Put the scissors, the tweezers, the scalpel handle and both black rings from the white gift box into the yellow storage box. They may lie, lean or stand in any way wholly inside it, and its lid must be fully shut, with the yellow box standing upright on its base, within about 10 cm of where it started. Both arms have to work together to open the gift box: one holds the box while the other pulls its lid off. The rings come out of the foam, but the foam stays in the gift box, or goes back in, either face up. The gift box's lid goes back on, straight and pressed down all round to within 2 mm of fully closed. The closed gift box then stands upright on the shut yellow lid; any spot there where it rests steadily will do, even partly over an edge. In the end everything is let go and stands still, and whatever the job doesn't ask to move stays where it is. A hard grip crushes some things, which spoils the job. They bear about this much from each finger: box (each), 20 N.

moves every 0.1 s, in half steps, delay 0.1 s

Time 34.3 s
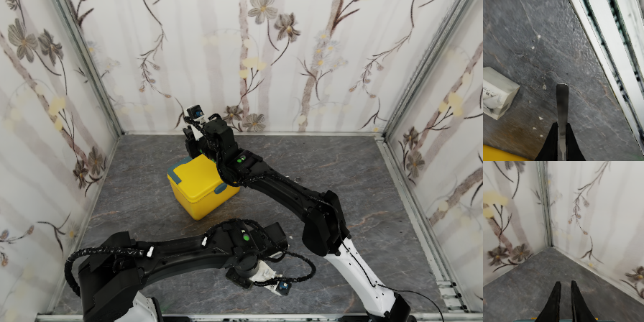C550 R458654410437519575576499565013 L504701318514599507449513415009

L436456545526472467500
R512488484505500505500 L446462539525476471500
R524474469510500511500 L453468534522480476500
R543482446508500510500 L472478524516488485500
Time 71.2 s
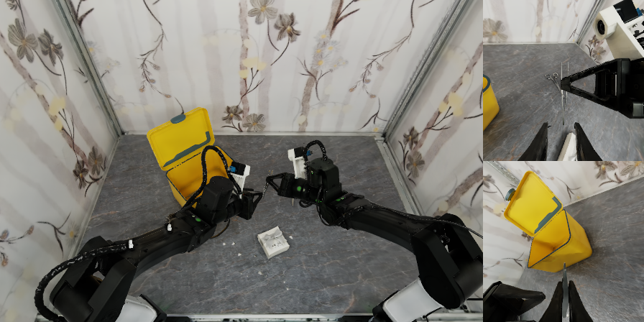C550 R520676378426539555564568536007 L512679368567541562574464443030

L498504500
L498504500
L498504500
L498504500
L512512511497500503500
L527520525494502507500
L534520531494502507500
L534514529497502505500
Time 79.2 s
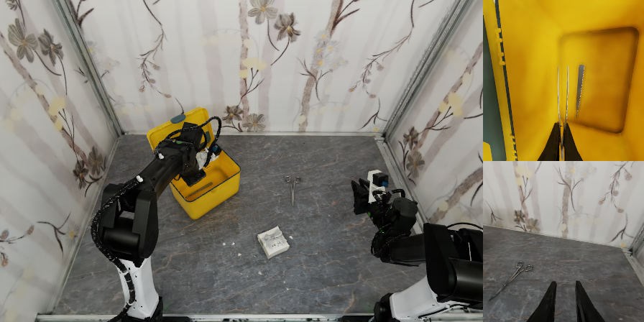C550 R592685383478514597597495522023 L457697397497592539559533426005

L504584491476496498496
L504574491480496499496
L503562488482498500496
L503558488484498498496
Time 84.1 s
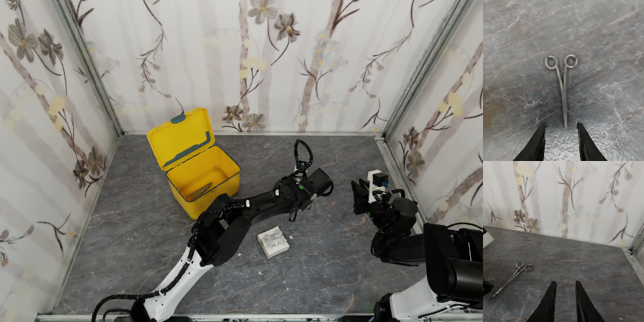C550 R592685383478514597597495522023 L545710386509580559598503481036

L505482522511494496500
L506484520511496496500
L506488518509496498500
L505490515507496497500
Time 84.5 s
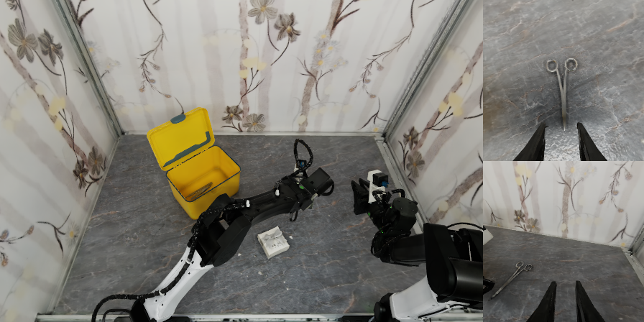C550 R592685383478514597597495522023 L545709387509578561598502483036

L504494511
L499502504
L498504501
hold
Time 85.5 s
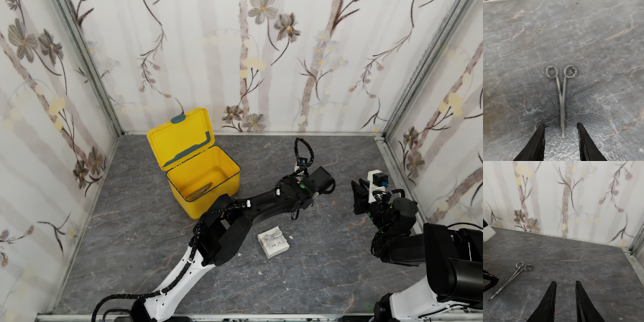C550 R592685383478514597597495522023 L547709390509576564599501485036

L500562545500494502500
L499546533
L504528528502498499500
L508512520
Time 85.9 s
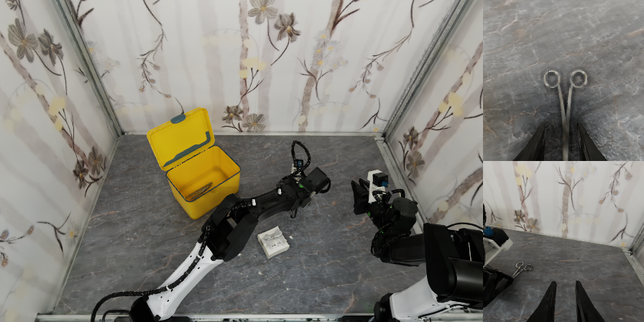C550 R592685383478514597597495522023 L546720397505577563599503488036

L508508518502498499500
L506504512
L501504504
L495506497
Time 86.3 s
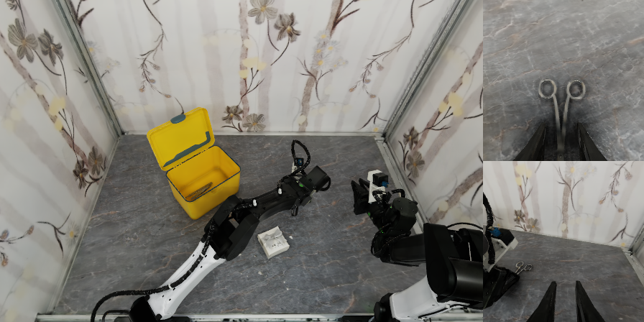C550 R592685383478514597597495522023 L548721400507576565599501489036

L495506495
L495506495
L495504495
L497504495
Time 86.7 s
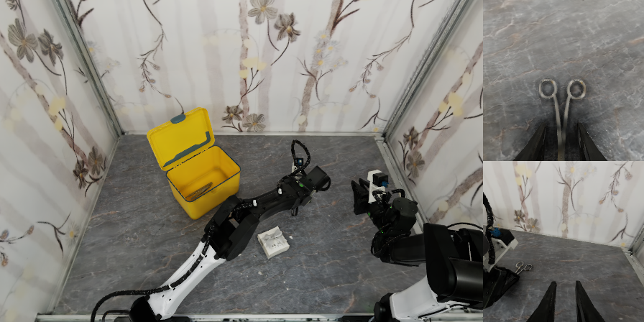C550 R592685383478514597597495522023 L547721400506576565599501489036

L497504497
L499504498
L499504496
L499504496
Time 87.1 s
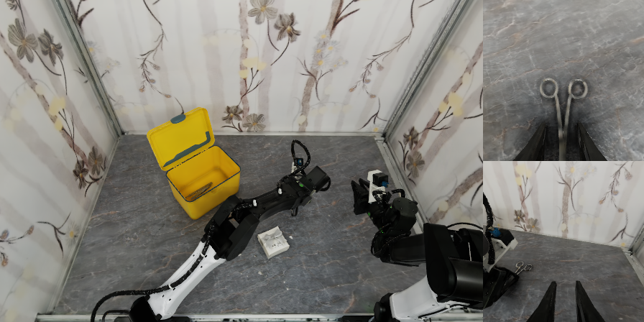C550 R592685383478514597597495522023 L547721400505576565599502490036

L500504498
L500504498
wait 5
L500506498
L500510498
L500508498
L500508498
L500508498
L500508498
L500508498
L500508498
L500508498
L500508498
L500508498
L500508498
L500508498
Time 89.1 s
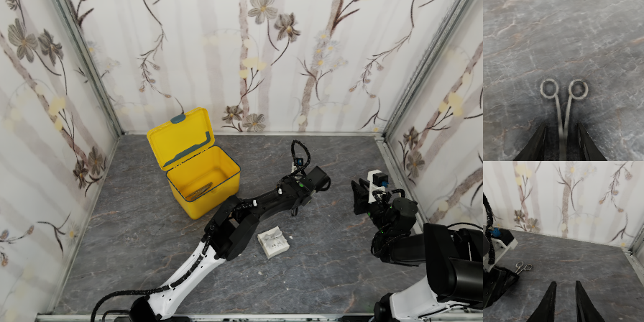C550 R592685383478514597597495522023 L547721400505576565599502490036

L500508498
L499508496
L499508496498502500464
L501508496498502500464
L499508496496502499486
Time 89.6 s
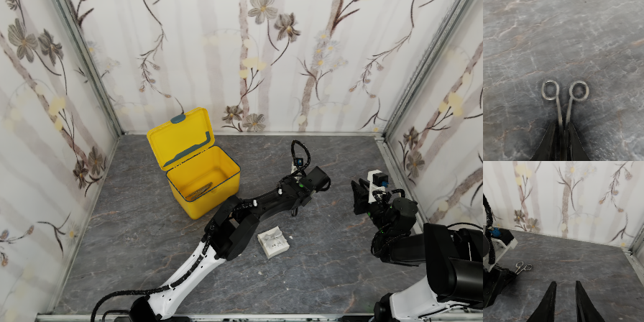C550 R592685383478514597597495522023 L547721401505575566600502490013

L499508494496502501490
L499508494496502501490
L499508494496502501490
L496494491493502503490
L493482488493502504490
L491462488493502504490
L487444485490502506490
L490404491495508505490
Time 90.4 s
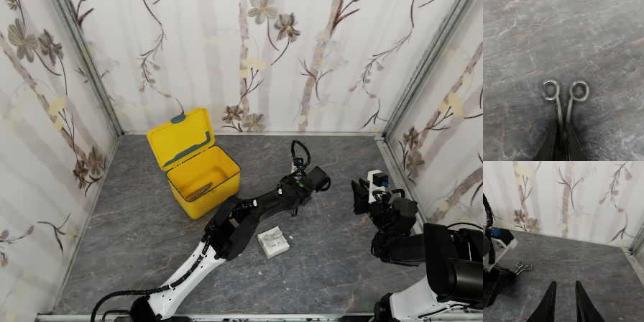C550 R592685383478514597597495522023 L547721400505576565599503490011

L493368503500512502490
L459344517502524500490
L426322534505534497490
L387308545509538496490
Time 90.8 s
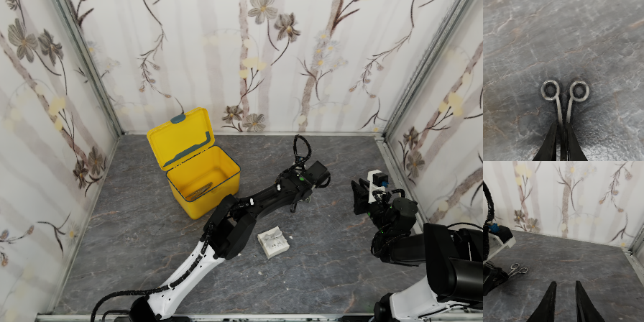C550 R592685383478514597597495522023 L543717396505583555598507481011

L376292557516538492490
L379294552523540489490
L389308538527544488490
L389320525531548491490
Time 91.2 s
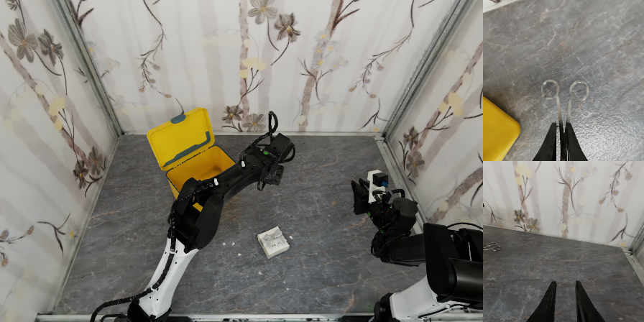C550 R592685383478514597597495522023 L519700401512587548594506466011

L388322521535550490490
L384328528545552490490
L380334531556554490490
L374372522561550494490
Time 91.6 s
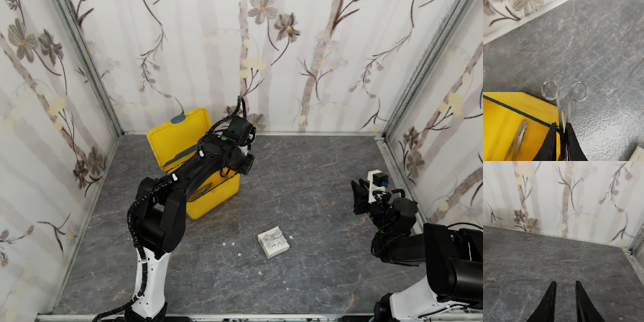C550 R592685383478514597597495522023 L497687402524585546586504449011

L372404511562548498490
L388432503551532500490
L408440505543518502490
L455424516539512499490
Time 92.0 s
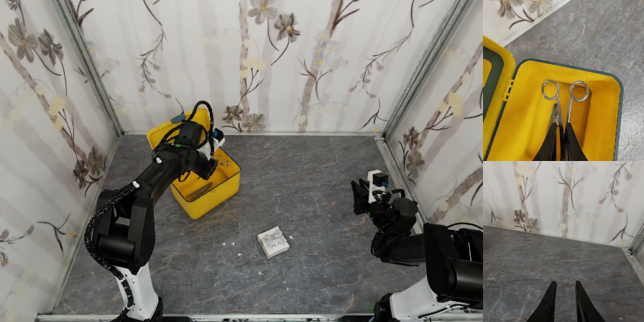C550 R592685383478514597597495522023 L472688399533581549578507437011

L486412523539510499490
L505400530539508499490
L506402528537506498490
L504404526533504498490
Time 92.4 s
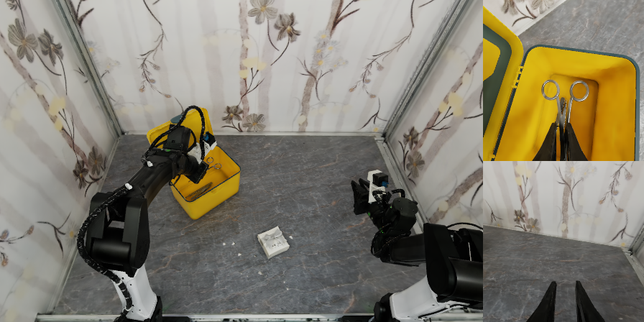C550 R592685383478514597597495522023 L468689399534580550576508435011

L502408525533502499490
L503416521529502499490
L502436519523500499490
L499462514512500501490
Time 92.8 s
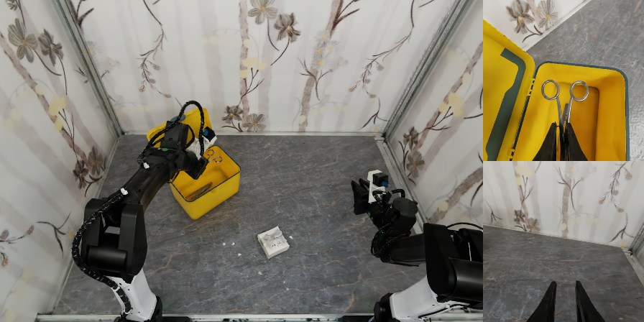C550 R592685383478514597597495522023 L469681401536574557575514435011

L498484510
L497498505
L498506501
L498508500
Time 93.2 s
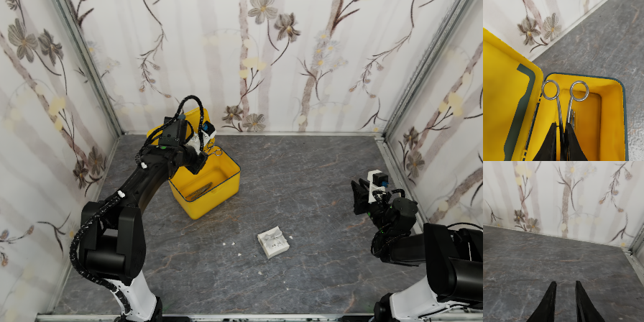C550 R592685383478514597597495522023 L469677403536570561574518435011

L498508500
L496510499
L497510497
L499510498
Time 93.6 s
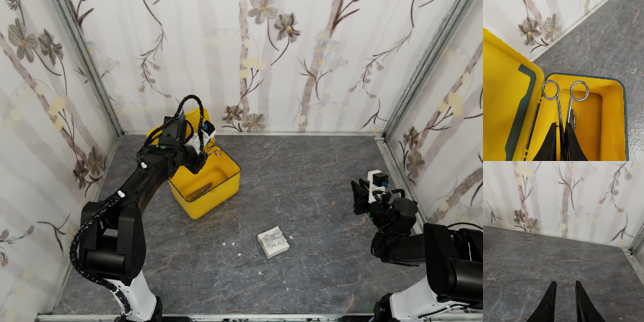C550 R592685383478514597597495522023 L469676403536570561574518436011

L500510498
L500508500
L500506500
L500506500
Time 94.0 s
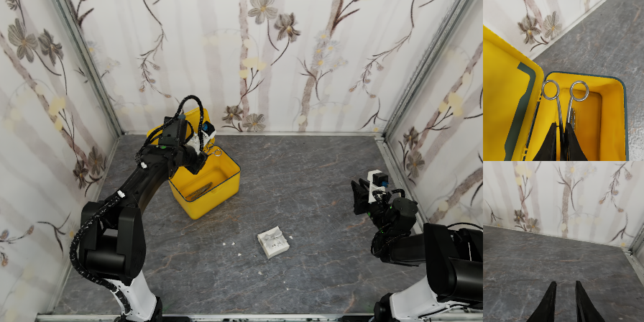C550 R592685383478514597597495522023 L468677403536571561574518436011

L500506500
L500504500
hold
hold
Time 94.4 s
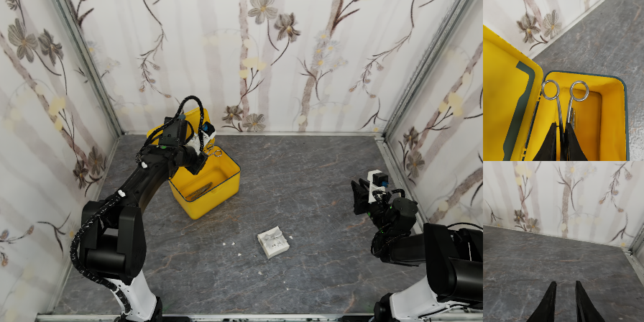C550 R592685383478514597597495522023 L468677403535572560574517436011

hold
L500534500493502503490
L500566502486504505490
L500596502480506508490
L498610500478506507490
L500608498478508507490
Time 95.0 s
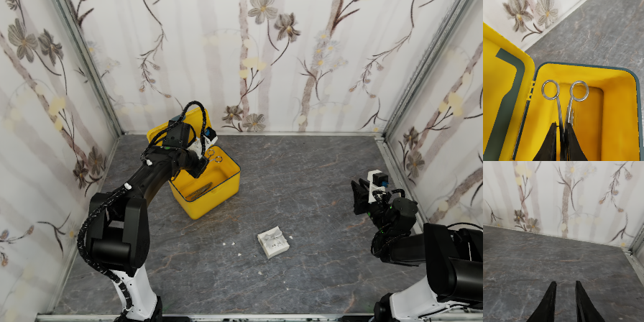C550 R592685383478514597597495522023 L468687403535577554573514433011

L501606496480508508490
L503600495480508508490
L505592497482506506490
L506576499485506505490
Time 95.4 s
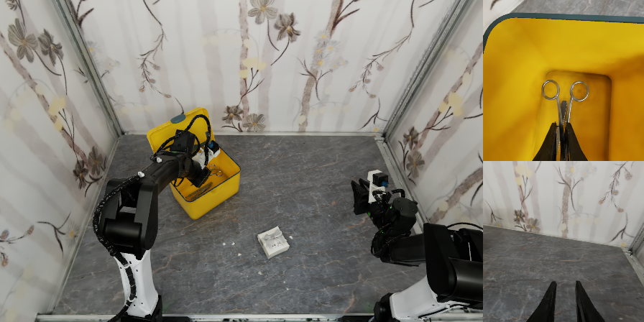C550 R592685383478514597597495522023 L468705402533585542571507430011

L510562502489504504490
L509532504496504501490
L509510504
L507496506
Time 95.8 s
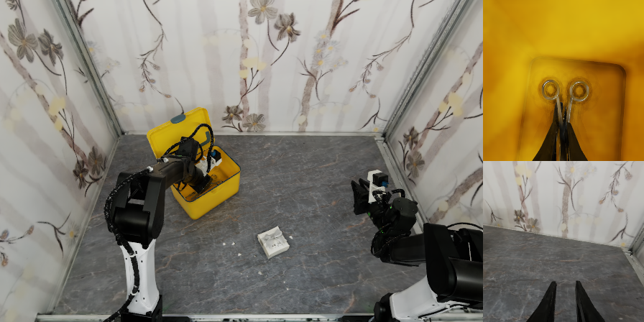C550 R592685383478514597597495522023 L468715402531588535570503429011

L505496505
L506498501
L506500499
L504500499
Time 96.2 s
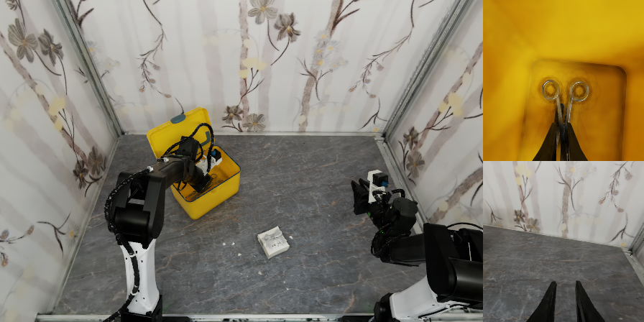C550 R592685383478514597597495522023 L469715402532588536570504429011

L504500499
hold
hold
hold
L500500498500500500526
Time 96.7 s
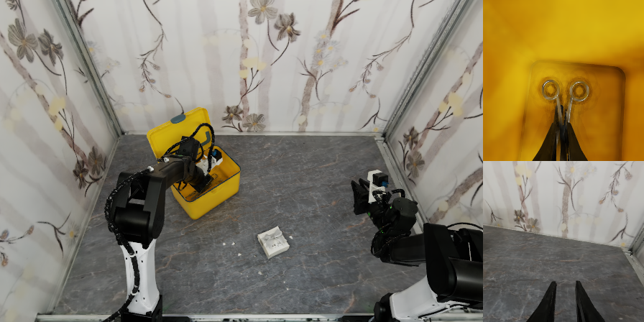C550 R592685383479514597597495522023 L469715402532588536569504428011

L500500498500500500526
L500500498500500500519
hold
hold
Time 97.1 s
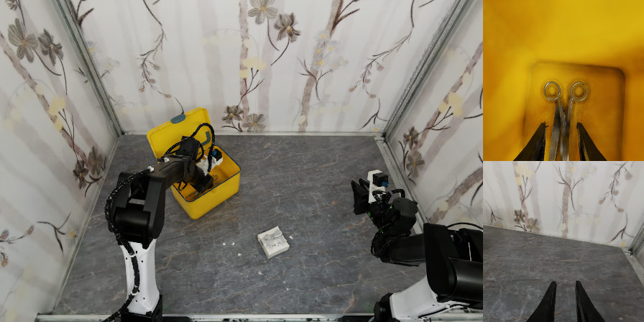C550 R592685383479514597597495522023 L469715403532588536569504428036

hold
L497466497507500497500
L493430496513498497500
L493388496522496493500
L493354496531494491500
L495340495533492489500
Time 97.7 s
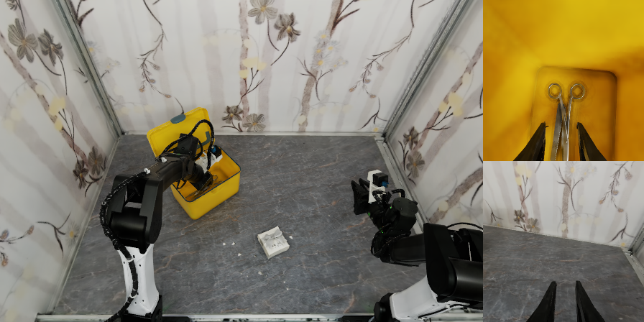C550 R592685383479514597597495522023 L469706403533585542569508429036

L498346491532490487500
L522378466522494487500
L548404443513500487500
L580448414503508488500
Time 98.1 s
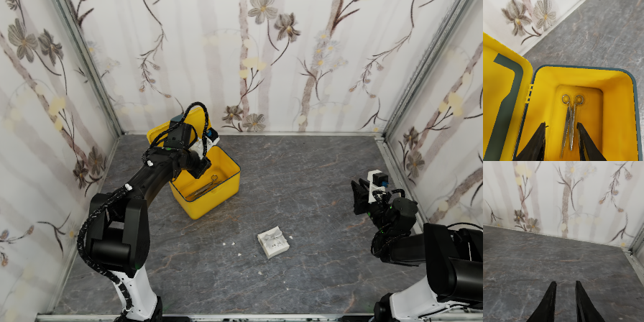C550 R592685383479514597597495522023 L471683402536574557572517432036

L603480395496516491500
L603508384491516494500
L596520387491514494500
L587524391495512495500
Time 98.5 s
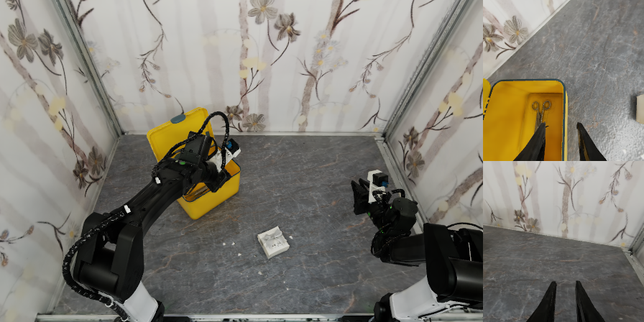C550 R592685383479514597597495522023 L489681385546574550562513423036

L585522399500510492500
L582524402502510490500
L583528407503510488500
L573538408502510490500
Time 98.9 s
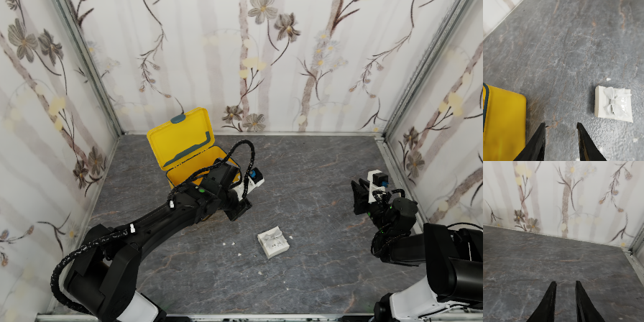C550 R592685383479514597597495522023 L505689364553575539552508415036

L566544411502510492500
L545540428501506496500
L531532446500502498500
L515510479503496497500
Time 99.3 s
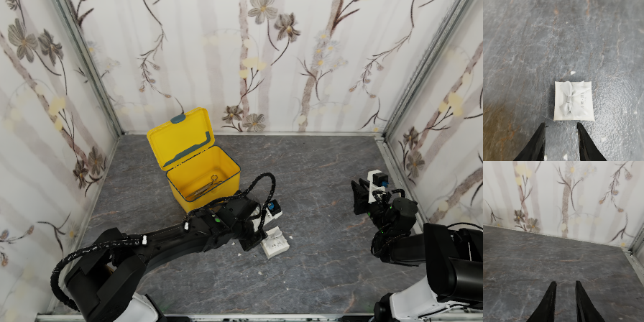C550 R592685383479514597597495522023 L516699346557577530541505409036

L502500499503492497500
L495494511505492497500
L495496511503492497500
L494496509503492497500
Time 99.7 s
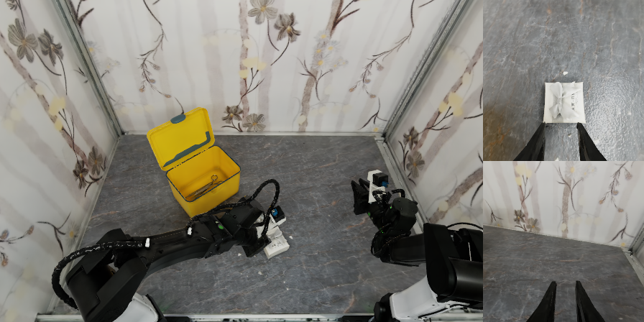C550 R592685383479514597597495522023 L518700344557576530540505409036

L494498509502492499500
L494496507502494499500
L497492505
L497494503
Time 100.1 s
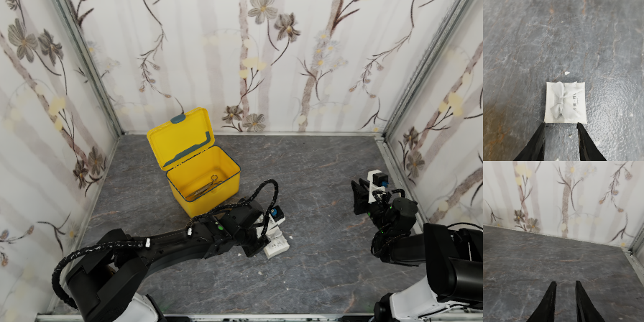C550 R592685383479514597597495522023 L518700345557576531542505410036

L500494502
hold
hold
hold
R498500500500500500540 L513512505498502501540
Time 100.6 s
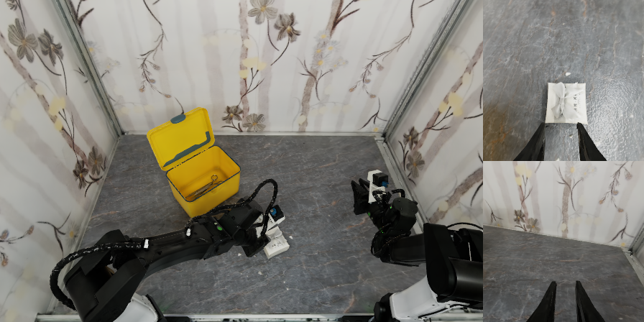C550 R592685383479514597597495522023 L518700345557576532543506410036

R500500500500500500540 L526524510495502505540
R500500500500500500540 L540534515494502507540
R498500500500500500529 L546538521492502508520
R498500500500500500519 L543536518494504509510
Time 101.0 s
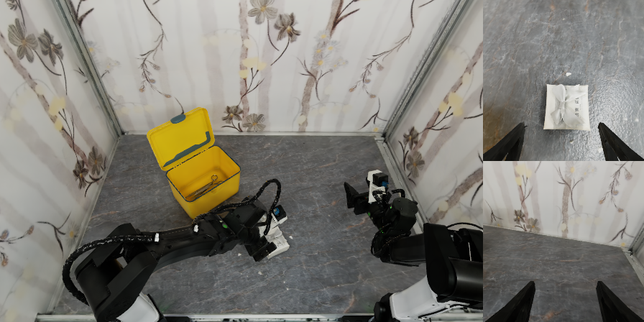C550 R592685383479514597597495522079 L520704346555578530543505410089

R500500500500500500505 L539538517494502509500
L526542510492502508500
L518548504491502510500
L510546502491502510500
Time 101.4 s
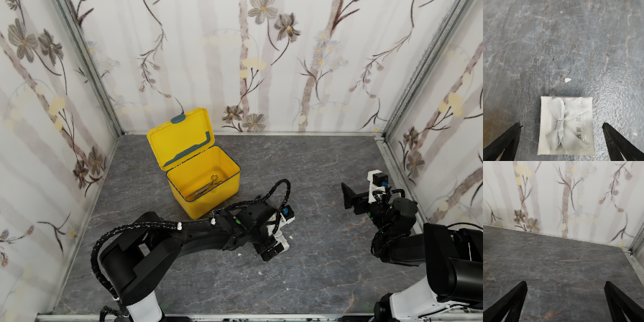C550 R592685383479514597597495522091 L525709348552581527542503409094

L510546502491502510500
L508532502494502507500
L508520502497502505500
L508512502
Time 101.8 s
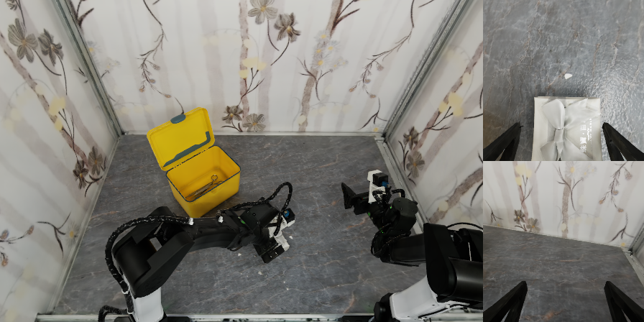C550 R592685383479514597597495522091 L525715348549584524542502409094

L508510502
L508510500
L506510499
L504510499
L500508498
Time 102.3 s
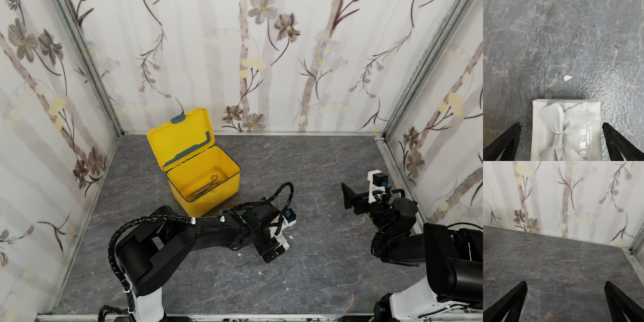C550 R592685383479514597597495522091 L526715349549584524541502409094

L499506498
L499502498
hold
hold
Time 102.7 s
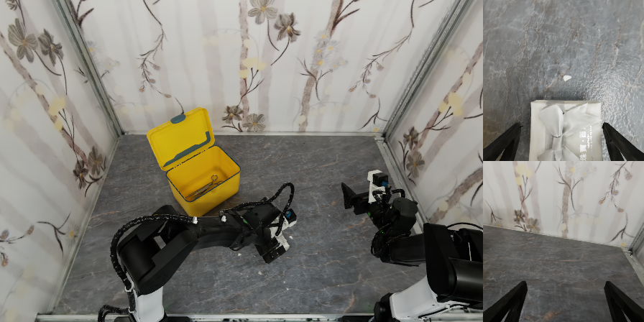C550 R592685383479514597597495522091 L526716349548584524541502409094

hold
hold
L500500500500500500495
L500500500500500500495
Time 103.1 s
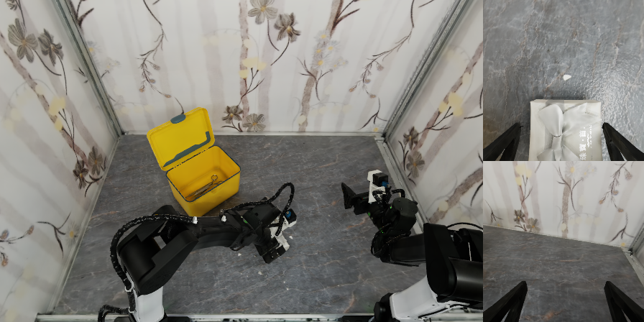C550 R592685383479514597597495522091 L526716348548585523541502409094

L500500500500500500495
L500500500500500500495
L500500500500500500495
L500500500500500500495
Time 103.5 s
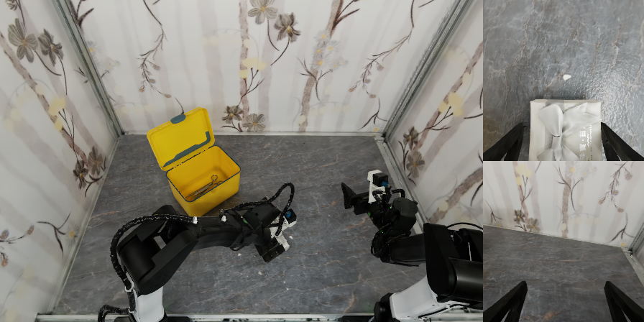C550 R592685383479514597597495522091 L526716348548585523541502409086

L500500500500500500495
L500500500500500500495
L500500500500500500495
L500500500500500500495
